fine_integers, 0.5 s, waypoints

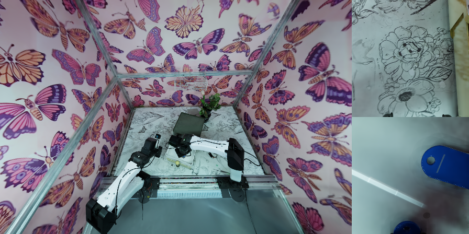R 181 38 91, 14 5 -99, 46 -89 2, 21. L 213 212 121, 59 -23 -77, -37 -93 0, 38. Camera -113 69 877, 63 1 -77, -1 -100 -3
18130,3765,9051,-30314,-7455,-2294,2051,21277,21245,12139,27931,-5283,10033,3781

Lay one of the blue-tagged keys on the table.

17749,3208,13666,-30421,-8627,-2969,1412,21276,21226,12128,27931,-5283,10033,3710
